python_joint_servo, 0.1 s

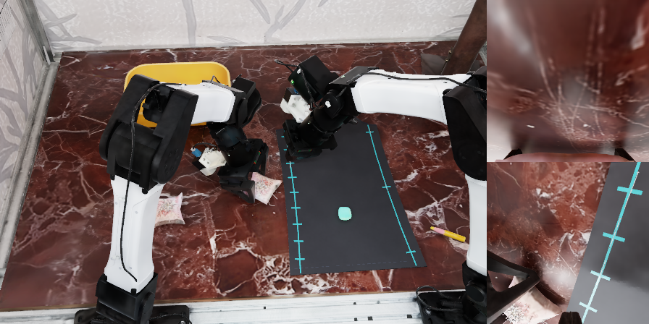R joints 38 114 81 -39 -13 25, 329 -6 58, 12 38 -92, 27 -90 -33, 1. L joints -29 115 74 -47 22 -97, 288 72 14, -15 -34 -93, 92 -40 0, 64. Camera -315 130 883, 61 -3 -79, -5 -100 0
right.servo_j([0.659, 1.984, 1.422, -0.680, -0.228, 0.437])
right.gripper.move(0.001)
left.servo_j([-0.504, 2.000, 1.294, -0.820, 0.381, -1.687])
left.gripper.move(0.064)

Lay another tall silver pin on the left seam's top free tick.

right.servo_j([0.632, 2.065, 1.498, -0.813, -0.278, 0.470])
right.gripper.move(0.000)
left.gripper.move(0.042)
